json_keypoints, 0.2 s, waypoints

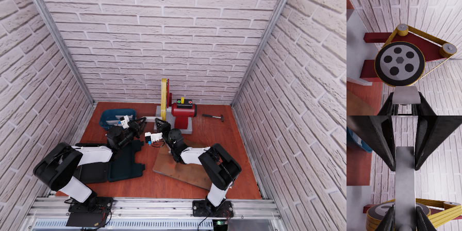R 384 -1 218, 82 58 1, -1 0 100, 27. L 386 72 218, 81 -59 2, -2 0 100, 27. Camera -132 -80 887, 65 -1 -76, 2 -100 3
{"right": {"points": [286.3, -70.8, 217.1, 384.5, -1.4, 194.5, 384.0, -1.3, 241.4]}, "left": {"points": [289.5, 143.2, 215.8, 385.8, 72.4, 241.2, 386.6, 72.1, 194.3]}}

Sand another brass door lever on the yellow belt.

{"right": {"points": [296.2, -74.9, 217.3, 394.0, -5.3, 207.7, 393.8, -5.3, 227.7]}, "left": {"points": [301.4, 140.3, 215.1, 396.8, 67.7, 238.3, 397.2, 67.8, 193.3]}}
